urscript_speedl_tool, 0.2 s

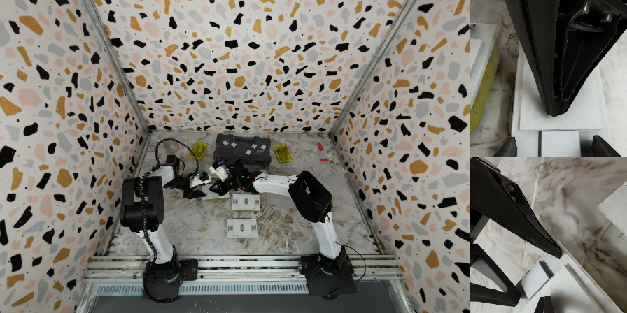R -83 817 434, -80 59 5, 46 56 69, 0. L -122 821 433, 72 69 11, 12 2 -99, 55. Camera 882, 2 79 61, 100 -3 0

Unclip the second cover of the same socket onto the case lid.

speedl(in_tool([-0.001, -0.001, -0.002, 0.01, 0.02, -0.01]), a=5) # right
rq_move(255) # right
speedl(in_tool([0.000, 0.000, 0.000, 0.00, 0.00, 0.00]), a=5) # left
rq_move(105) # left
